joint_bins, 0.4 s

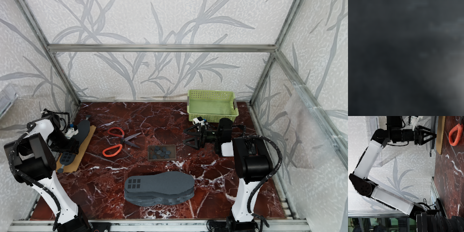R joints 4 112 50 58 -87 86, 359 -116 163, 0 100 0, -2 0 -100, 83. L joints 26 117 87 -59 -1 32, 350 471 42, 2 0 -100, -11 -99 0, 65. Camera -124 -59 888, 64 0 -76, 0 -100 0

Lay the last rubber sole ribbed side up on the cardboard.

128 128 128 128 128 128 229 128 132 124 137 128 128 66
